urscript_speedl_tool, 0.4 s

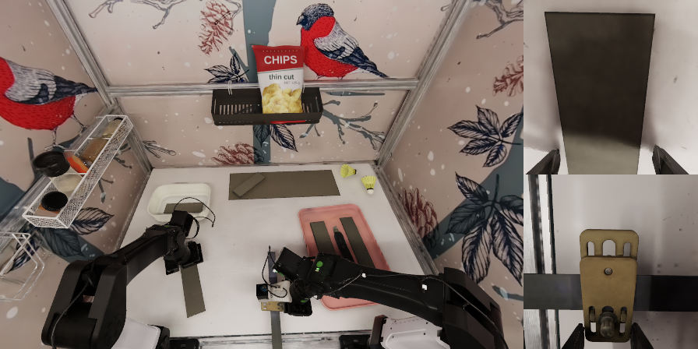R 68 751 173, -30 95 -8, -2 8 100, 32. L -264 793 308, -2 100 8, 93 -1 36, 67. Camera 811, -1 73 68, 100 1 0

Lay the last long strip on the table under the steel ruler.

speedl(in_tool([0.001, 0.000, 0.000, 0.00, 0.00, 0.00]), a=5) # right
rq_move(203) # right
speedl(in_tool([-0.001, 0.001, 0.001, 0.00, 0.00, 0.00]), a=5) # left
rq_move(60) # left
